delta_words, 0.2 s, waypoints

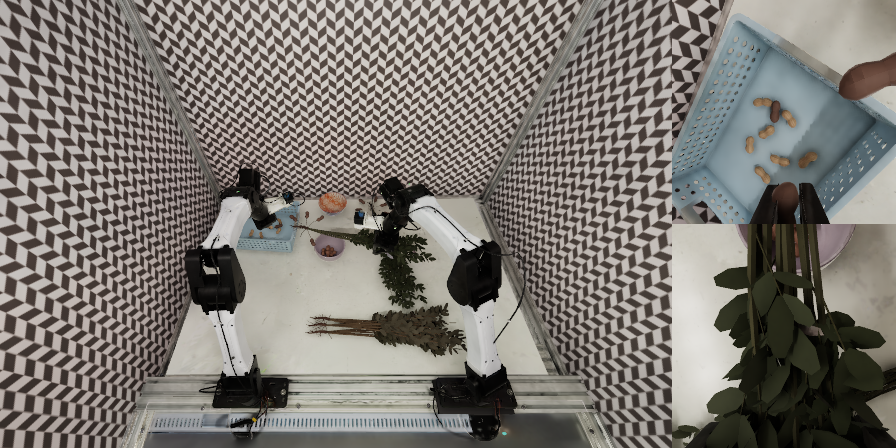R 121 746 524, -35 94 5, 20 2 98, 78. L -245 730 620, 10 88 46, 48 36 -80, 13. Camera 888, -2 78 63, 100 2 0

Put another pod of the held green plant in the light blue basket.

R right 0 close 4 L left 8 down 17 away 17 tipnear 3 ccw 3 tipright 2 close 4
